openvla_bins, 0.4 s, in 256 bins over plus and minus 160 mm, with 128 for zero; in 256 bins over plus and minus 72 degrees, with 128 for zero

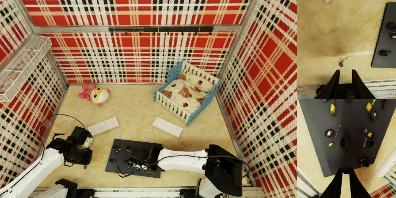R 22 335 813, 1 38 93, 8 -92 38, 15. L -317 306 803, 1 51 86, 99 8 -6, 26. Camera 885, 0 -64 -77

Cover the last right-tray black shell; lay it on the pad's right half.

127 130 130 128 127 128 29 122 139 137 123 124 123 79
